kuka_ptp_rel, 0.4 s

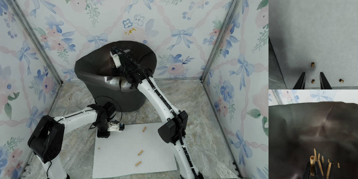R joints 35 130 148 -44 0 -1, 511 52 345, 73 51 -44, 57 -82 0, 6. L joints -32 105 70 -54 -1 52, 273 131 35, 0 0 -100, -100 -8 0, 25. Camera -115 -73 876, 66 3 -75, 0 -100 -4

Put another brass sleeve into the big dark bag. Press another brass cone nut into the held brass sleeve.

R: PTP_REL {A1 0.02, A2 0.24, A3 0.67, A4 -0.45, A5 0.09, A6 -0.21}
R: GRIP(24.8)
L: GRIP(24.8)
